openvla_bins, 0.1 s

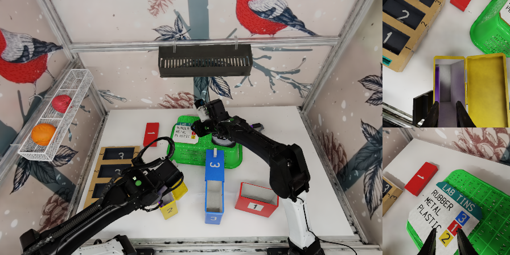R 18 -3 947, -56 2 83, 79 -30 54, 24. L -128 208 745, -11 16 98, 85 -49 17, 20. Camera 894, -3 -63 -78

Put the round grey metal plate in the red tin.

128 128 128 128 128 128 63 128 128 128 128 128 128 59
